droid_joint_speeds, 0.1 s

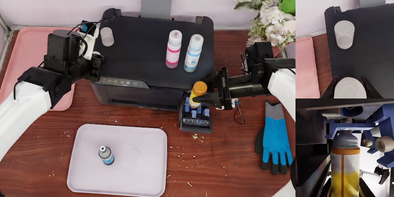R joints 3 100 76 -56 -68 101, 337 -141 202, 5 93 -37, -100 5 1, 36. L joints -19 93 74 -19 1 1, 450 147 209, 73 -28 -63, -35 -94 1, 36. Camera -4 1 830, 46 -1 -89, -1 -100 0

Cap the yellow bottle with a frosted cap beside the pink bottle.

[0.00, 0.00, -0.01, 0.01, 0.00, 0.00, 0.79, -0.10, -0.09, 0.40, -0.50, -0.10, -0.17, 0.79]
